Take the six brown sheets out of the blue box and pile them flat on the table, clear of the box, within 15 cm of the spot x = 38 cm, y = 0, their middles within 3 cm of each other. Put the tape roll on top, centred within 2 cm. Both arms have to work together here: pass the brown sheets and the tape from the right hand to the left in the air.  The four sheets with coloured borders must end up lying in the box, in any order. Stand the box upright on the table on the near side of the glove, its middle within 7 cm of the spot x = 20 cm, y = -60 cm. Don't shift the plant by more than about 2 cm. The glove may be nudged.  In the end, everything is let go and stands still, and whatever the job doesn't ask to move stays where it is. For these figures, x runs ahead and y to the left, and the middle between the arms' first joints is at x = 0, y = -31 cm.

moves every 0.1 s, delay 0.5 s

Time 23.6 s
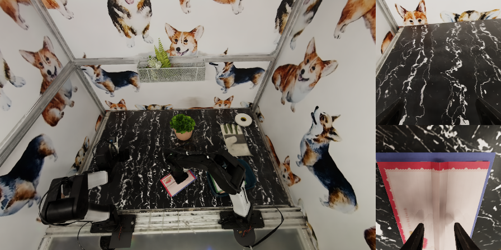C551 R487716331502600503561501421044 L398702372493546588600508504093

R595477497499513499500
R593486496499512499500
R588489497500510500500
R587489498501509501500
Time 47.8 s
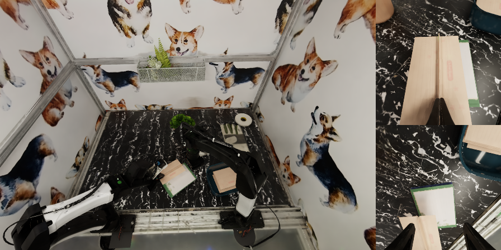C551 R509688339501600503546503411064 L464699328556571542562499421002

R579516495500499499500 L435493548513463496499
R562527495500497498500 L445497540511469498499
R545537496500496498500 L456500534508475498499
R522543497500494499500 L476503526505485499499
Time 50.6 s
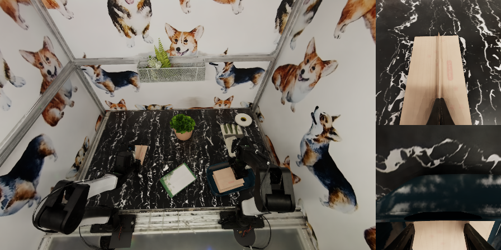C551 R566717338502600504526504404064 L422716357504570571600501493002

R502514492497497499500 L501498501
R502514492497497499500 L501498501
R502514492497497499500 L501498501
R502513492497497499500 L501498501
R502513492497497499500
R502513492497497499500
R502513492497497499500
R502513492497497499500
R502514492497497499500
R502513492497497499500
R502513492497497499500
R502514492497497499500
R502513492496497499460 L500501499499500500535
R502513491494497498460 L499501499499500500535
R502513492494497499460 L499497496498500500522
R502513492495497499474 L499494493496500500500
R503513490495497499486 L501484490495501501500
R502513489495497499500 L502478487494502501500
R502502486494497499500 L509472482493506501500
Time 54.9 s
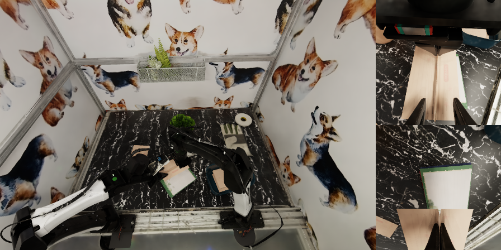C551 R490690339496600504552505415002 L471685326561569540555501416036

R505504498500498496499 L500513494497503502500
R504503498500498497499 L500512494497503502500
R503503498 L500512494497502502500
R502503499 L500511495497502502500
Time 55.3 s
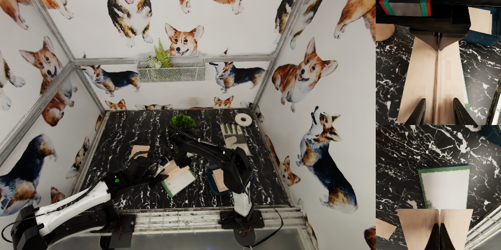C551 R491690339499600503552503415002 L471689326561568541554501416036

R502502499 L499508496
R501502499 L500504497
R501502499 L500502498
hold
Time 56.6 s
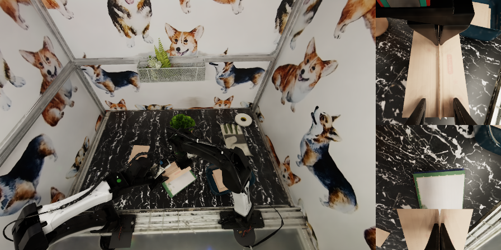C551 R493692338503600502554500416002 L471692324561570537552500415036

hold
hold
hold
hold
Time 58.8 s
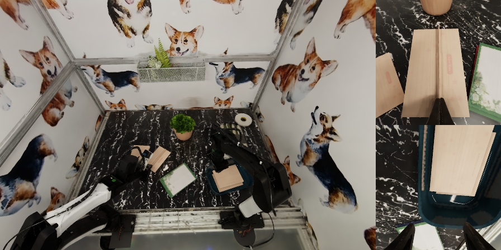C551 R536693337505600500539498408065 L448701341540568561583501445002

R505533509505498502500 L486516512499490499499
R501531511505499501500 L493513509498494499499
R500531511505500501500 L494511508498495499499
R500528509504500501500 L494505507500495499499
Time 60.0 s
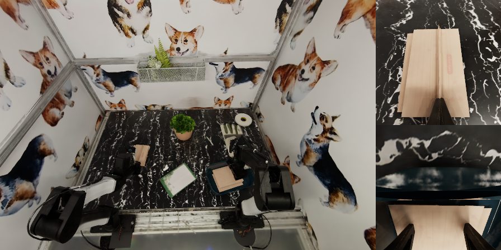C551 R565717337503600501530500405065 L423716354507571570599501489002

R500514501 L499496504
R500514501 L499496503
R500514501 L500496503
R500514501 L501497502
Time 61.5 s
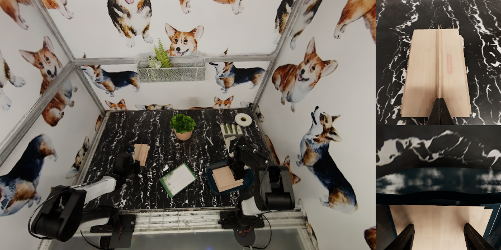C551 R565717337504600501530500405065 L422715355504570571600501493002

R499508494 L503468488496503501500
R499495491496501502500 L514461483496508501500
R499483488494501501500 L524462479494513501500
R498455489493502501499 L537471473493520502500
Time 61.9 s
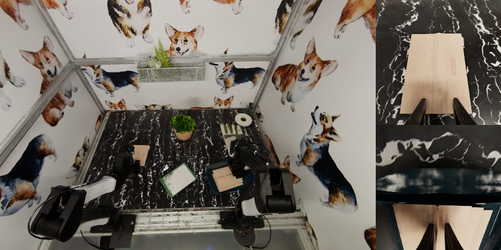C551 R565717337503600505530504405009 L422715355504570571600501493035

R497428493494503501499 L544479471492524503500
R473426500498502500499 L548484469492527503500
R449439496498500500499 L549484469493528503500
R426468487495497500499 L549483467495529502500
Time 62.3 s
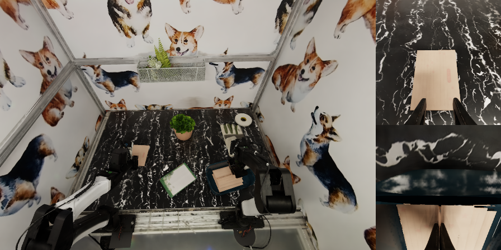C551 R565717337503600505530504405002 L423700356506567574600500491035

R420485488495498500499 L549483465496530502500
R419495492496499499499 L548486460497531502500
R418497497498500499499 L547489458497531502500
R417495500499499499499 L546492454497531501500
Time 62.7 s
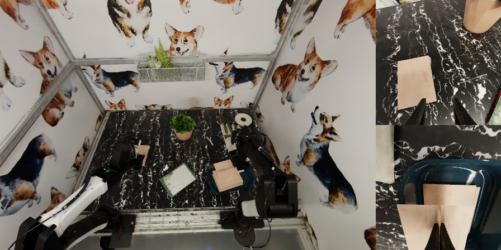C551 R560698341503600506532505405002 L437689350522568570595501470035

R418493501500499500499 L544493453498531501500
R426494501500499499499 L540497456499528500500
R435495499500499499499 L536501460499526500500
R455495499500500499499 L524512473499518500500
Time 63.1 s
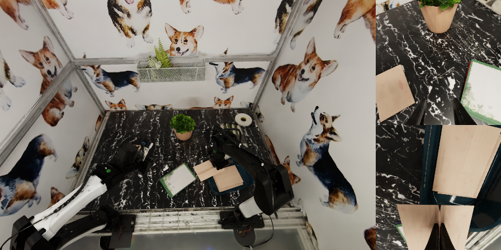C551 R532693338502600502545501411002 L453682342540569560583501444035

R470496499500500498499 L514522484500511500500
R489496500 L506528491500506500500
R497496500499502498499 L503531491499505501500
R503497500499503498499 L503524493499505500500
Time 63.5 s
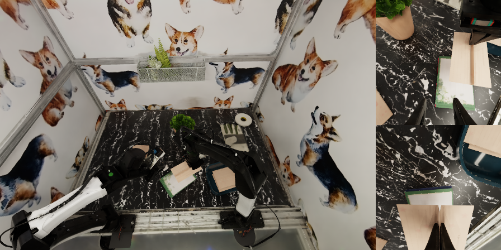C551 R503693338501600502553501415002 L467680330556569546563501422035

R503497500500502498499 L503519493499504500500
R502497501 L503514493499504500500
R502497501 L503510493499504500500
R502498501 L503507493499504500500
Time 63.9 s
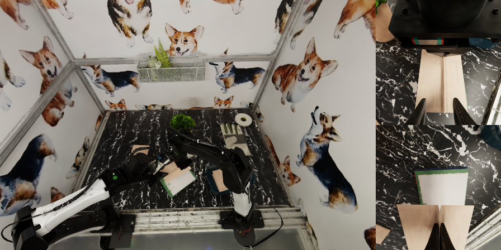C551 R492693338500600502556502417002 L470685326559570540556501417035

L502507493499504500500
L501508492499504501500
L501509492499504501500
L501508493499503501500
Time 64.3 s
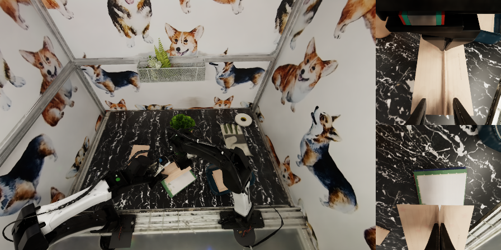C551 R492692338501600502555501417002 L470689326559570540555501417035

L501504495
L501500498
hold
hold
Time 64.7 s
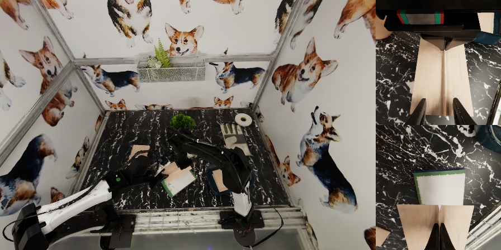C551 R492692338502600502554500416002 L471689326560569540555501417035

hold
L500499500500500500465
L500500500500500500465
L500500500500500500486
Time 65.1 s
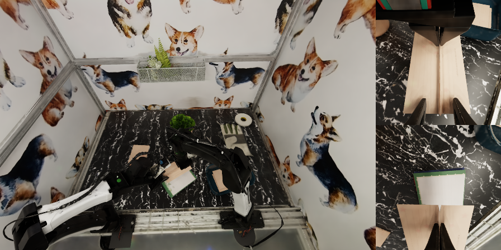C551 R492692338503600502554500416002 L471691325560570538553500415035

L499499500
L500500500
L500500500
hold
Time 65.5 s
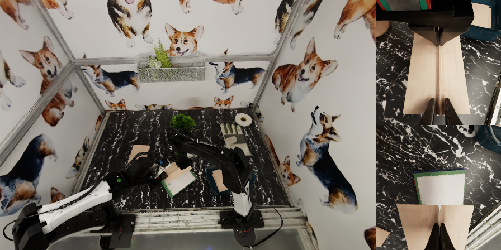C551 R492692338503600502554500416002 L471691325560570538553500415008

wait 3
R500500499499500500540 L500501500
R501499499499500499540 L500502500
R504489500499500500540 L500503501
R507480501500500500525 L500505501
R532485501500502500517 L492506509501494499499
R556493500500504501505 L484506516501489498499
R580501498500506500500 L468507531502479497499
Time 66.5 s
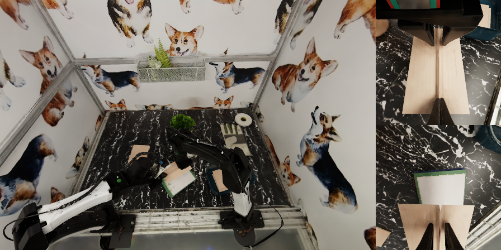C551 R492692338502600502554501416028 L471692324560570537552500415002

R583501499502506503500 L455507544503470496499
R578504500504504504500 L443509552504464496499
R577508500504503503500 L438510553505461496499
R576510501503502503500 L434510550506460496499
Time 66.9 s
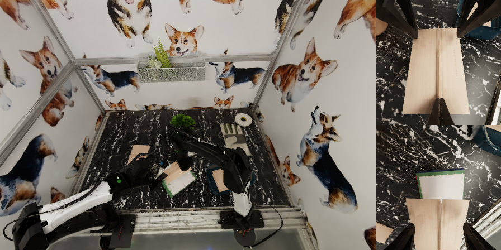C551 R496689338503600502553500415064 L470693324560570538553500415002

R576510502503501503500 L432508547507460496499
R574511503504502503500 L431508541506461497499
R572513503505501503500 L430508536506461497499
R551524503505500502500 L442513527504468498499
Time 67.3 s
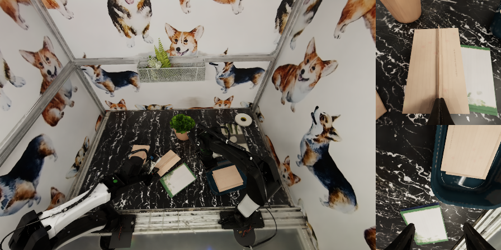C551 R526691338504600501542499409064 L456697336549568554574500433002

R532533504505498502500 L454518521501475499499
R510538505505496502500 L473521514498484499499
R502538508506496502500 L484521509496491500499
R499536509505498502500 L491518505496494500499
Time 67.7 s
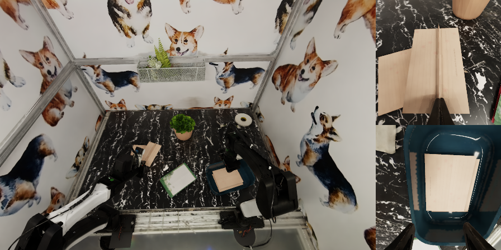C551 R554694338504600501530500405064 L436702348524565572594501467002

R498536509505498502500 L492516504496495500499
R498531508505499502500 L492511503498495500499
R498528507504499502500 L492506502499495499499
R498524506504499502500 L492502502500496499499
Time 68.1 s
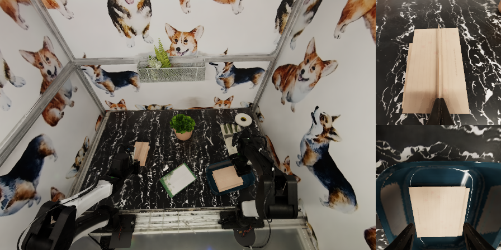C551 R565704336504600500528499404064 L424709353508567574599501488002

R498522503503499502500 L492502501500496500499
R498516501 L493503501499496500499
R498515499 L494503500499496500499
R498514499 L494503500499497500499
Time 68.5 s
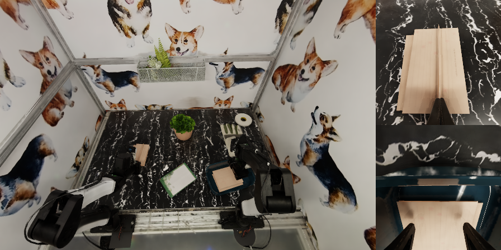C551 R565714336504600500529499404064 L424714354507570571599501489002

R498514498 L495502500
R498514498 L497501500
R498514499
R498514499
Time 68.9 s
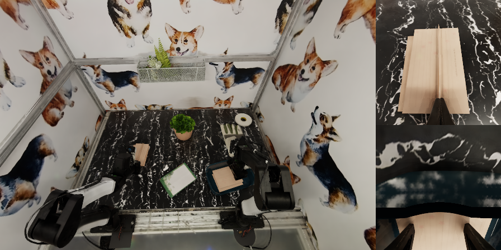C551 R565718337504600502530501404064 L423714354506569572600501490002

R498514498
R498514498
R498514498
R498512498500500502460 L500501499499500500535
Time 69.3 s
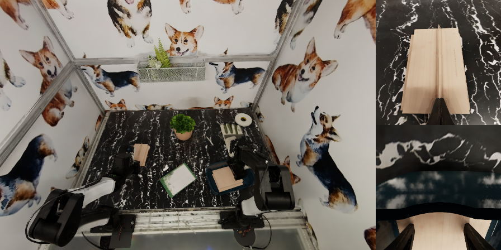C551 R565718337504600502530501405064 L422714354505570571600501492002

R498510498499500501460 L500502499499500500535
R498511497499500502460 L500498496498500500522
R498510497499500502474 L500493494497500500500
R498510495498500502486 L501481492497501501500
R497510494 L503469493
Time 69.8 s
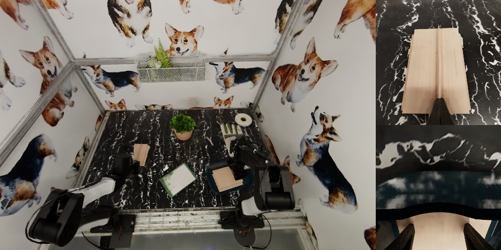C551 R565718338504600503530501405056 L422714354504570571600501493008

R497500492497500502500 L511457493499506500500
R498489489495500502500 L519453490498510500500
R498465489495501502499 L531459485497516501500
R498442491496501501499 L540466481496521501500
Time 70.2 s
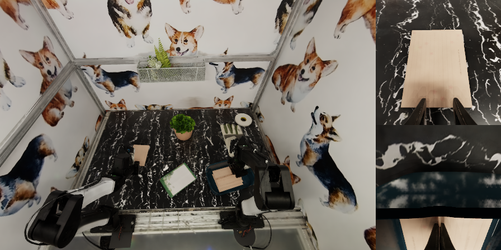C551 R565718338504600503530501405002 L421714353504571570600501493036

R483430496499501501499 L546474478495525501500
R469431494500501501499 L547476478496526501500
R445457489498498501499 L549474476498527501500
R431479487497497501499 L550473475499528501500
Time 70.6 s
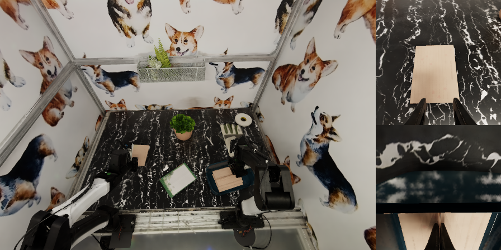C551 R565716337504600500530499404002 L424700353507568573599501490036

R424494487496497501499 L549474472500529500500
R424499493497499500499 L547475470500529500500
R424499497499499500499 L546480465500529500500
R424498498500499501499 L546481462500530499500
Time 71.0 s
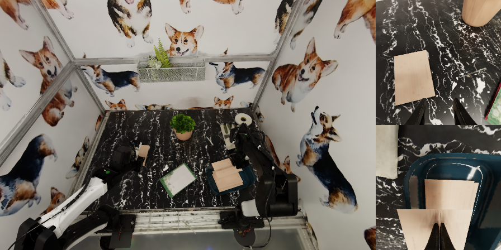C551 R559695341503600505532503405002 L437691348522570568595501468036

R425497498500498501499 L544483461500529499500
R426498498500497500499 L542483461501528498500
R435498497499497500499 L537490467502524498500
R444499496499498499499 L531498473502521498500
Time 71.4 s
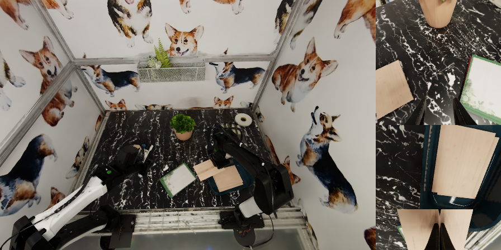C551 R533692338503600502544500410002 L452685341539571559583501444036

R463499496499499499499 L520508484501514498500
R475499496 L513516491501509498500
R490499496 L507520494501506499500
R497499496499501499499 L507517495501505498500
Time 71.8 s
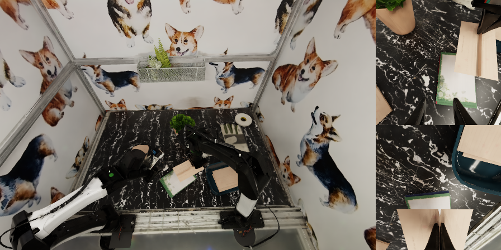C551 R507692339502600502551501414002 L465682330554571546565500424036

R501500496 L507510496502505497500
R501500496 L507506496502505497500
R501500496 L507501496502505498500
R500500496 L507499496501505498500
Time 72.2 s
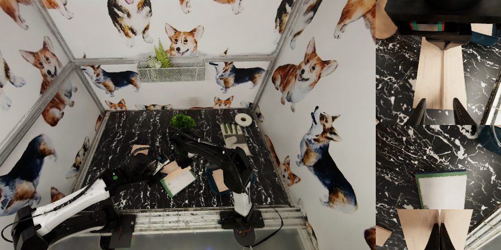C551 R492692339501600503554502416002 L469687326558571539556500417036

R500500496 L506499495501504499500
R500500496 L505499495500504499500
R500500497 L505499494500504499500
L504499495500504499500
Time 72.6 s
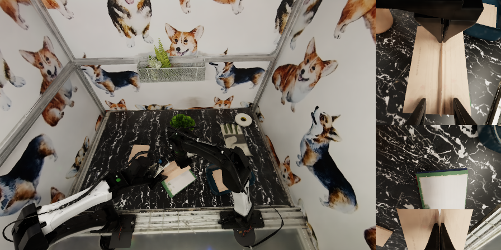C551 R492692339502600503554501416002 L469692326558571539556500417036

L504499495500504499500
L503499497500503499500
L502499498
hold
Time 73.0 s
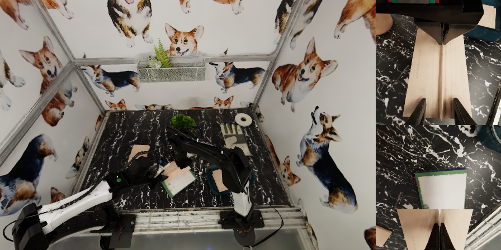C551 R492692338502600502554501416002 L470692326559571539555500417036

hold
hold
hold
hold
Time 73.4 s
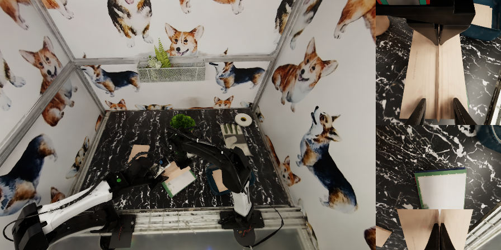C551 R492692338502600502553501416002 L471692325560571538553500415036

hold
hold
L500500500501500500464
L500500500501500500464
L500500500500500500486
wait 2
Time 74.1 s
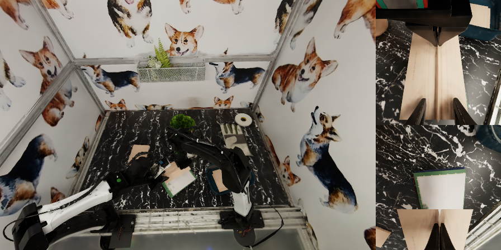C551 R492692338502600502553500416002 L471692325561570537552499415036

hold
hold
hold
hold
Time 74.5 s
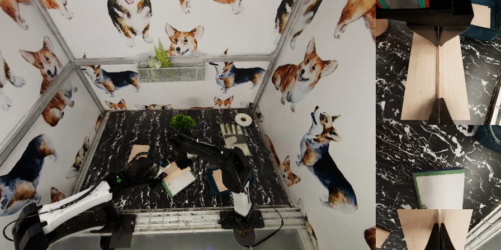C551 R492692338503600501554500416002 L471692325561570537552500415002

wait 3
R500499501500500500540 L500500500
R501499500500499499540 L500502500
R504488502500499500540 L500504501
R508478503501499500525 L500505502501499500499
R532482504501502501517 L492507509501494499499
R556490504502504501505 L484508517502489499499
R580502502500506499500 L468509533503479498499
R584509504500506499500 L455507547504470497499
R581513504501504500500 L443508554505463496499
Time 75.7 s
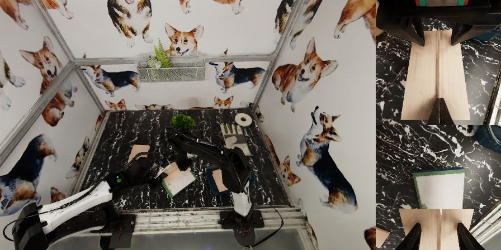C551 R492691338503600501554500416054 L471692324561570537552499415002

R579515505501502500500 L439509555506461496499
R579514505502502501500 L434509551507460496499
R578513506502501501500 L432508549507459497499
R577515506502501501500 L430509543507460497499
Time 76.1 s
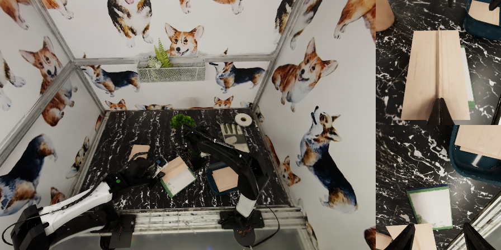C551 R511688337502600502547501412064 L466695328558570543560499420002

R574517507502501501500 L429509538507461498499
R552528507502499500500 L440513529504468499499
R532537507502497500500 L452517523502474500499
R512541507502495501500 L471520515499483500499
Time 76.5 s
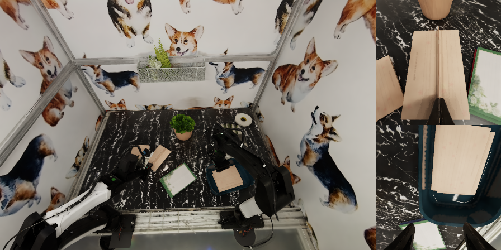C551 R540692337503600503536501407064 L447699343538567564586500449002

R505541510503496501500 L483523508496490500499
R503539511503498501500 L490520505496493500499
R502539510 L491517503497495500499
R501534509 L492510503499495500499
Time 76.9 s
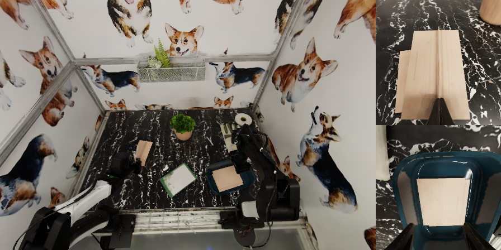C551 R563698337503600502526501403064 L428705353514565575598501481002

R501531509501499501500 L492505502500495500499
R501527507 L493503501500496500499
R501525504500499501500 L493504501500496500499
R501518502 L493504500500496500499
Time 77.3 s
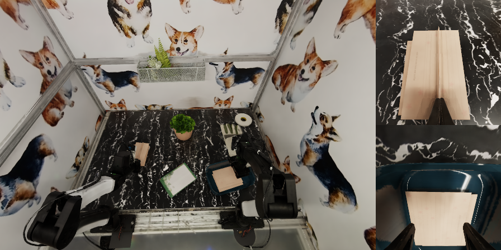C551 R565710336503600503529502404064 L424712355508570571599501489002

R501515502 L493504500500496500499
R501515502 L493504500499496501499
R501515502 L495502500500497501499
R501515502 L496501500
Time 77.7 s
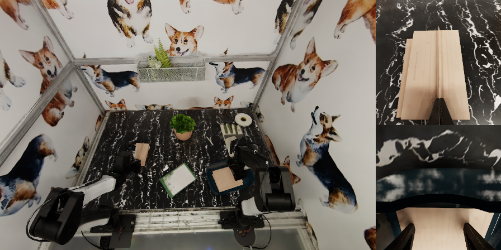C551 R565718337503600503529502404064 L424713356507570571599501489002

R501515502 L498499500
R501515502
R501515502
R501515502
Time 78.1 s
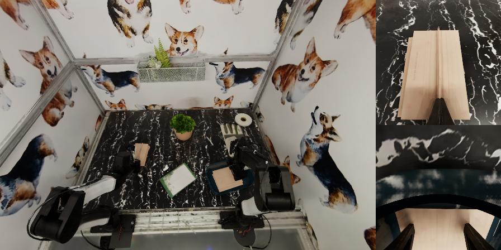C551 R565718337503600503529502404064 L423714356506570571600500491002

R501515502
R501515502
R501514501496499500460 L500500499499500500535
R502512500494499499460 L500501499499500500535
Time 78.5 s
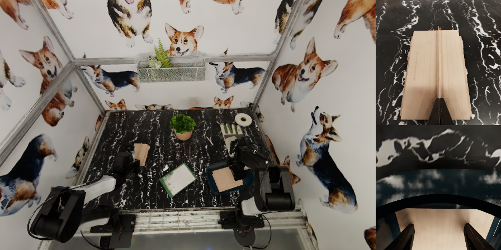C551 R565718337503600503529502404065 L422714356504570571600501493002

R501512501494499499460 L500496497498500500522
R502512499495499499474 L500492495497500500500
R502512496495500499486 L501481492497501500500
R502512494495500499500 L503471492497502501500
R502501492494500499500 L512460491497506500500
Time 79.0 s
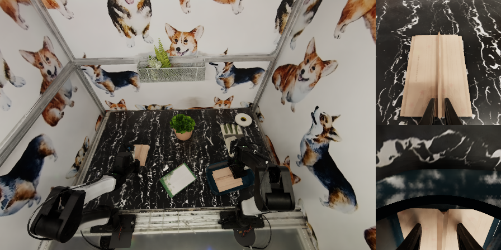C551 R565718338503600503529502404036 L422714356504570571600501493024

R502491489493500499500 L519457489497510501500
R502466490494500500499 L532464484496517501500
R503443492496501500499 L541471480495522501500
R489430497499501500499 L547478477494525502500
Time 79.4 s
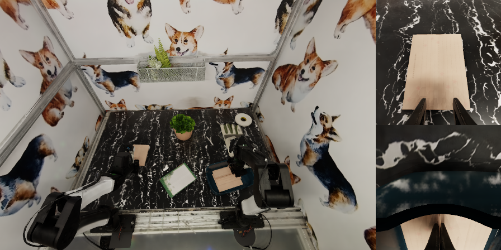C551 R565718339503600502529501404002 L421711354504570571600501493035

R475431495499500500499 L549479477495527502500
R450458490496498500499 L550478475496528502500
R434480489494497500499 L549478473497528501500
R426496489494497499499 L549479470498529501500
